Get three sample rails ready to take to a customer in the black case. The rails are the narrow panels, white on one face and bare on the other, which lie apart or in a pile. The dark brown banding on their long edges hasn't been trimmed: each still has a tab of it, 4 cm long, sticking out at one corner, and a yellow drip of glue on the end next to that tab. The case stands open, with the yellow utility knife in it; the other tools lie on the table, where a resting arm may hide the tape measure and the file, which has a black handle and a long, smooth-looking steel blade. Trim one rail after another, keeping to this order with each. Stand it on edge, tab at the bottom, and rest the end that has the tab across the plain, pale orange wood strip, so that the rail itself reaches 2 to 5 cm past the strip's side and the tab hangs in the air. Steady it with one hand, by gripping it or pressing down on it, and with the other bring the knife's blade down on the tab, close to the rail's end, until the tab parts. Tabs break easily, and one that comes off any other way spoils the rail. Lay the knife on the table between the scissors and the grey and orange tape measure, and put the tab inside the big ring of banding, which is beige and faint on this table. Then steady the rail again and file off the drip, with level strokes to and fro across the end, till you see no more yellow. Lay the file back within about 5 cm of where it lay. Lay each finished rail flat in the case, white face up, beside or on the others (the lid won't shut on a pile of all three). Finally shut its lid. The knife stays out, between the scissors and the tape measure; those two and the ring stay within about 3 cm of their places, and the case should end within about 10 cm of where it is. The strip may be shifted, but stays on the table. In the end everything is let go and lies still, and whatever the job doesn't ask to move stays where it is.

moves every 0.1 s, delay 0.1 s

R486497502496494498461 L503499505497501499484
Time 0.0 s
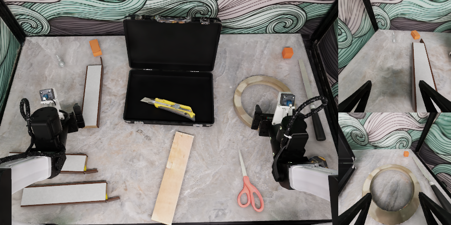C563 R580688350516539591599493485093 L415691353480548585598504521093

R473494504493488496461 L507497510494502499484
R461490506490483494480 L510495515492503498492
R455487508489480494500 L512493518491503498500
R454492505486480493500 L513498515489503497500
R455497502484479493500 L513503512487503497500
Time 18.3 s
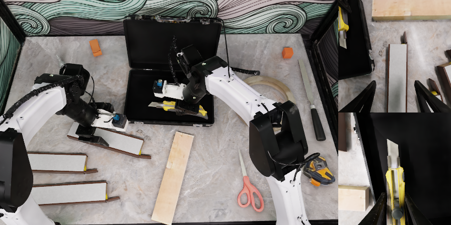C563 R507696355469595508522499598036 L456689331546588491476502403075

R508458493501520502490 L496474501497476500500
R509470493501524502490 L495477507499473500500
R510480492501528502490 L494479509500471500500
R508483496502530502490 L493481512501470500500
R506481500505531503490 L493483513501469501500
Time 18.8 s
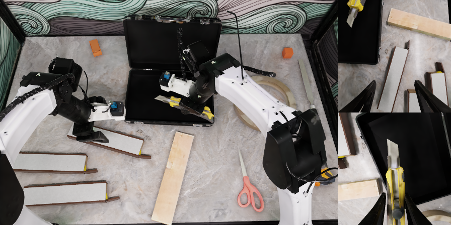C563 R513690351474596512544501590036 L455682330547588499501498400075

R505480502506531504490 L491483515502469502500
R504479501507531504490 L490483516503469502500
R503478501507531504490 L491483517503469503500
R503479501507531504490 L491483517503469503500
R504480501506531504490 L490483518504468503500
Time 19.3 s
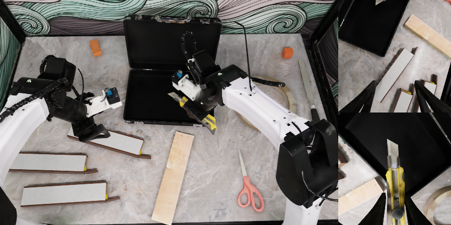C563 R518689347482596521573499568036 L453677332544589512536495407075

R505480501506532504490 L491483517504469502500
R506481501506532504490 L492482516504469502500
R506481500507532504490 L492482517504469501500
R507482499507532503490 L492482518503469501500
R507482499507532503490 L491481518503469500500
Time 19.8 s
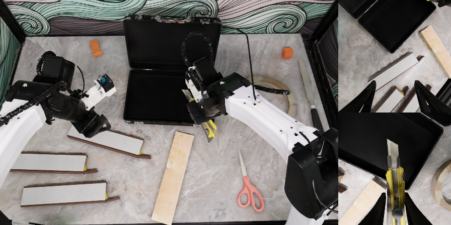C563 R523688345491596526593498538036 L452673335536590524566493426075

R507483499507532503490 L491480519504469500500
R509485497506532503490 L492476521505469499500
R510486496506532502490 L493474522506469498500
R511487495505532502490 L493473522506469497479
R512487495505532501490 L492474521505470497479
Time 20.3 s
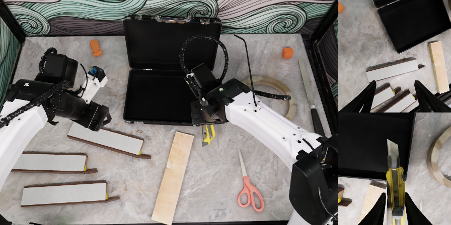C563 R527688342502596530600498502036 L450671337527592529588489453070

R512488494505532501490 L492475521505470496489
R513489493505532501490 L493477519504470495500
R513490492505531501490 L493481518502470494500
R514490492505532500490 L493483517501470494500
R514490492506532500490 L493484518501471493500
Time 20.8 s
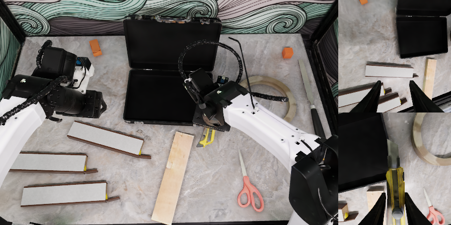C563 R531689339512595527594498466036 L449667341523591535597481486055

R514491492506532500490 L493487518500471493500
R514492491505531499490 L493489518499471493500
R515493491505531499490 L492488518499470492500
R515494491504531499490 L491488518500470492500
R515495491504532498490 L491488517500470492500
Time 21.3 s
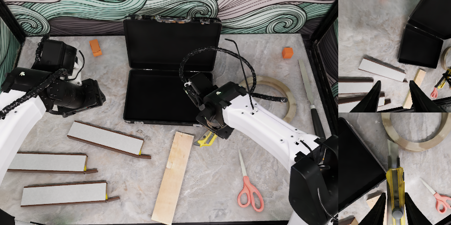C563 R536689336521595522576499435036 L449664344522591536594470518055

R516497490503532498490 L491488518500470492500
R517498490503532497490 L490488519499470492500
R517499491502532497490 L489489519499470492500
R518500491502531496490 L488489518499470493500
R518504492501529496490 L489489517499470493500
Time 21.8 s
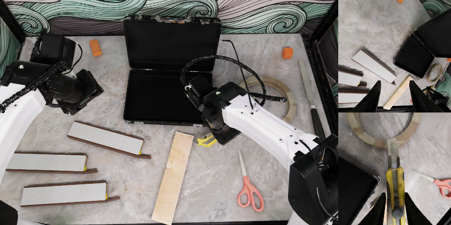C563 R540690331527595514548500412036 L448662347521591536579462549055

R516507493502527497490 L489489517499470493500
R513518495501521497490 L488489517499469492500
R510526495501515497490 L487490517499470493500
R507523498500510497490 L488491515500477496500
R503521501502506498490 L490491514501480497500
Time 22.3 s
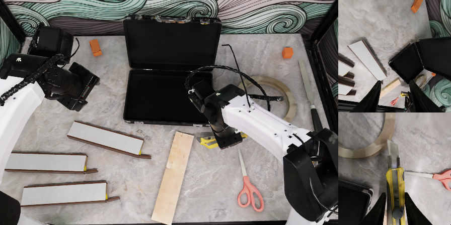C563 R545696328531595506524498403036 L447661350520591537554459573055

R501517505503504499490 L490492513501481497500
R501518503502503499490 L489492513501482498500
R501516503501502498490 L489492514502484498500
R501514503 L490493513503488500500
R501511503 L491494512503492502500
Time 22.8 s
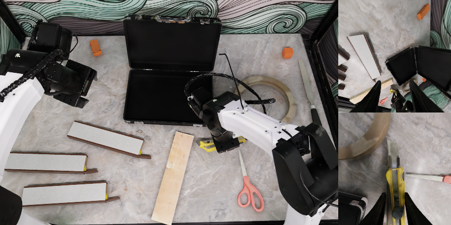C563 R545704328531595506522499402036 L446660351519591536537459583055

R502509502 L492494511504494503500
R502509502 L491494511504495503500
R503509501 L491494511504496503500
R503509501 L491493511504497504500
R503506500 L493494510504497503500
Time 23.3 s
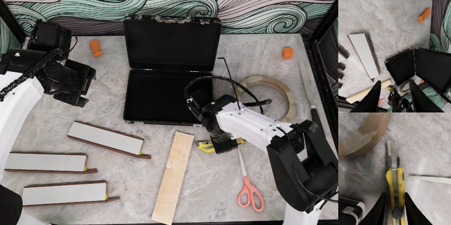C563 R545708329531595507521500402036 L445659352518591537533459585055

R503503501 L495496507503498502500
R503501500 L497499504
R503500500 L498499503
R503500499 L500499502
R504500499
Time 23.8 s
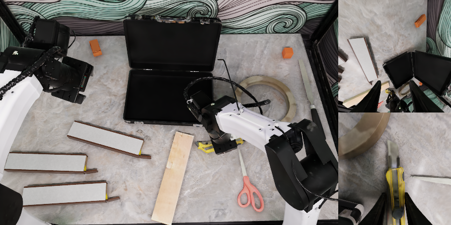C563 R545709329531595507521500402036 L444658354515590540533457584055

R503500499
R503500499
R503499499
hold
hold
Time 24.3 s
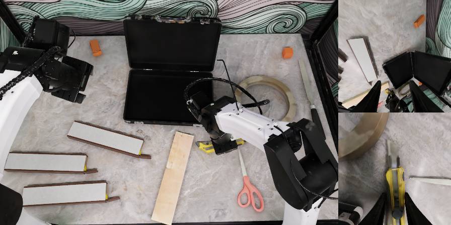C563 R546709329533594506520500402036 L444658354515590540533457584055

hold
hold
R499499502
R499499502
R499499502
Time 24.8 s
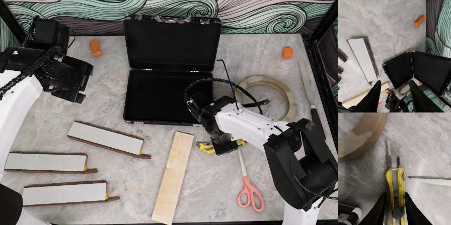C563 R546709328533594506520499402036 L444658354515590540533457584055

R499499502
R499499502
R499499502501500501515
R499499502501500501515
R498477501501499501513
R498454501
R494443501501495501500
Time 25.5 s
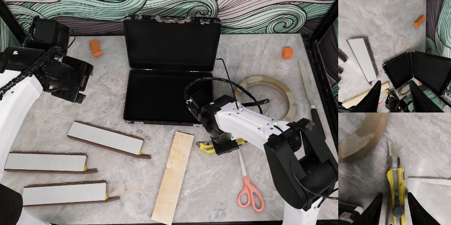C563 R546707329534594506520499402049 L444658354515590540533457584055

R493441499501491500500
R490457495500484498528
R485474492498479496528
R480485493499474496515
R477487498500473497500
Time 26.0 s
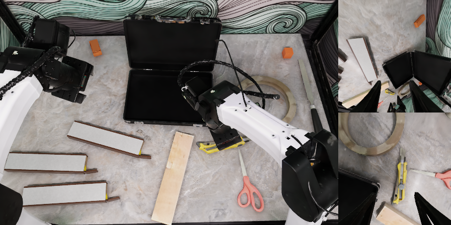C563 R541690331533594514534502406077 L444658354516590540533457584055

R475487503502472498500
R473485507504471499500
R471486509505470500500
R470485509505470501500
R469484510506470501500
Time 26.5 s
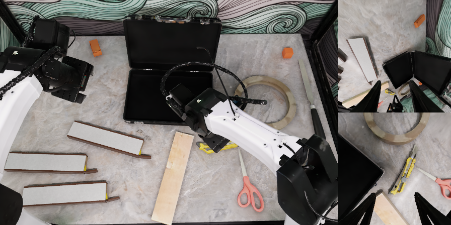C563 R532689331531592523563498423077 L444658354516590540533457584055

R468483510506470501500
R466483511506469502500
R466483511506469502500
R465483510506469503500
R464483509507469503500
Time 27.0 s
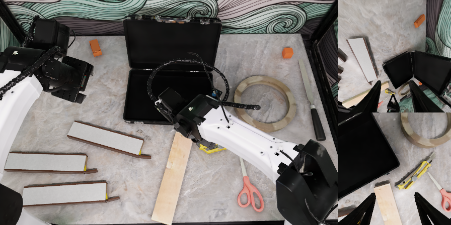C563 R521687333522591535588497453077 L444658354516590540533457584055

R463483508507469504500
R462484507506469504500
R462486505505469504500
R461489503504468505500
R459489502504468506500
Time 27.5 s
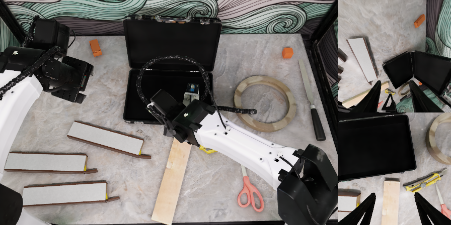C563 R511684335510589544599495486077 L444658354516590540533457584055

R458490501504468507500
R458491499504467507500
R458492497504467507500
R458494495504467507500
R457494495504467507500
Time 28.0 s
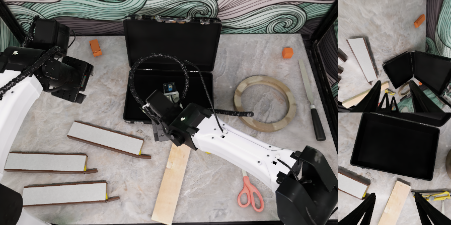C563 R501684335495588547598496518077 L444658354516590540533457584055

R456495494504466507500
R456496494503466508500
R455498493503466508500
R454501493502466507500
R453503492502466507500
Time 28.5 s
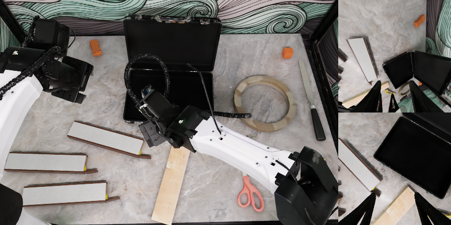C563 R489684334475587543584497554077 L444658354516590540533457584055

R452501492503465508500
R451496493503465509500
R450492493504465510500
R450492493504465510500
R452495491503465510500
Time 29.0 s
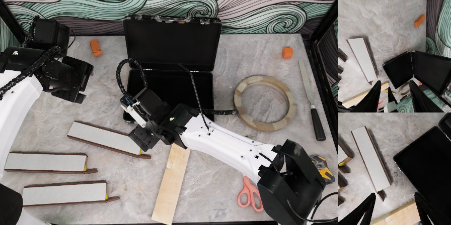C563 R479686332463587533562497578077 L444658354516590540533457584055

R453499490502469509500
R456502489502474509500
R463502488501479508500
R468502489501485508500
R471500492501489508500
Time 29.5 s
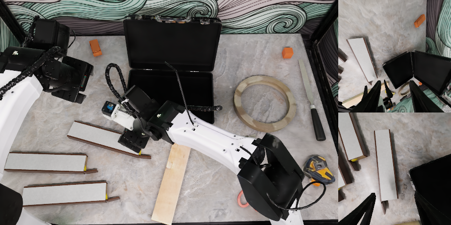C563 R468690331454586523539497592077 L444658354516590540533457584055

R473500494501492508500
R474499495500493508500
R475499495500494508500
R476498496500494508500
R476498495500495508500
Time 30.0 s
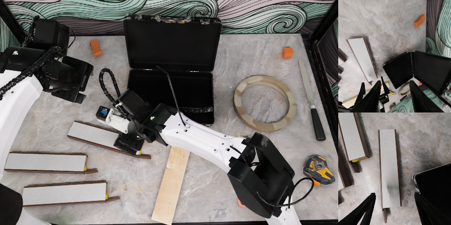C563 R464693330453586521535496594077 L444658354516590540533457584055

R476498495500495508500
R478496496500495508500
R481494496500495508500
R483493497500496508500
R483492497500496508500
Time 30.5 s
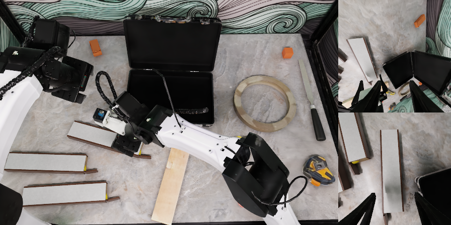C563 R462694329452586520534496594077 L444658354516590540533457584055

R484492497500496508500
R484493497500496508500
R486494497500496507500
R490496497500497505500
R494498498500498503500
R498501499
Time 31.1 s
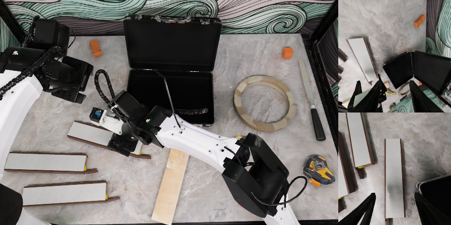C563 R458692329446582519531498595077 L444658354516590540533457584055

R501502499
R502503500
R503504499
R503504499
R503503499
R503504499
R503503499
R503503500
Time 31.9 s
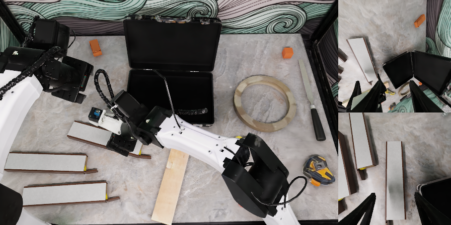C563 R458692329445581519530498595077 L444658354516590540533457584055

hold
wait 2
R501512500
R501521500
R501522501
R499520503
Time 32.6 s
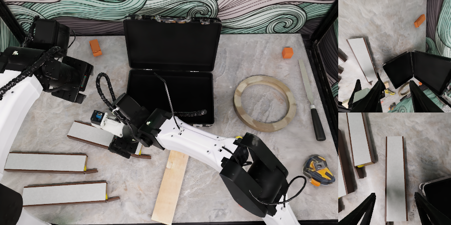C563 R459698328447583517530499595077 L444658354516590540533457584055

R496513504
R495509505
R495507504
R496507504
R497507504
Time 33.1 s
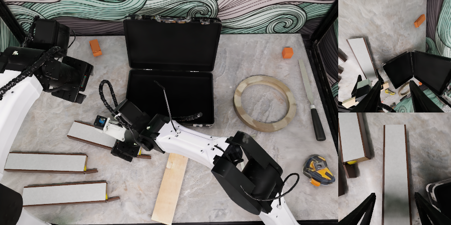C563 R459704328447583518530499595077 L444658354516590540533457584055

R497507503
R498508503
R498507503
R498504503
R497501503
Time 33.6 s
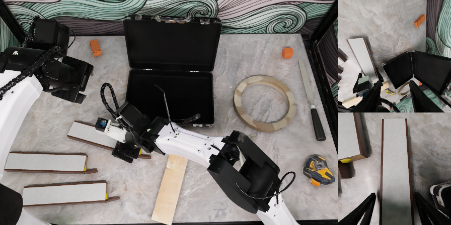C563 R459707328446583518530499595077 L444658354516590540533457584055

R497499503
R498499503
R498499502
R498499502
R499499502
